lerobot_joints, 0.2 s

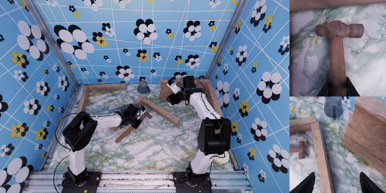R joints 2 99 83 -38 -21 -31, 451 -228 188, 53 37 -76, 62 -79 5, 71. L joints -40 112 67 -11 1 2, 353 1 30, 39 -36 -85, -68 -73 0, 26. Camera -118 -59 882, 64 1 -77, 1 -100 -1
{"right_j1.pos": 2.5, "right_j2.pos": 99.5, "right_j3.pos": 83.1, "right_j4.pos": -37.6, "right_j5.pos": -20.7, "right_j6.pos": -30.6, "right_grip.pos": 76, "left_j1.pos": -40.3, "left_j2.pos": 112.4, "left_j3.pos": 66.7, "left_j4.pos": -11.0, "left_j5.pos": 1.2, "left_j6.pos": 2.4, "left_grip.pos": 28}

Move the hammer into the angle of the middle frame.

{"right_j1.pos": -2.5, "right_j2.pos": 95.0, "right_j3.pos": 84.0, "right_j4.pos": -42.6, "right_j5.pos": -20.3, "right_j6.pos": -29.2, "right_grip.pos": 77, "left_j1.pos": -40.4, "left_j2.pos": 113.6, "left_j3.pos": 64.2, "left_j4.pos": -5.3, "left_j5.pos": -0.8, "left_j6.pos": 1.1, "left_grip.pos": 0}
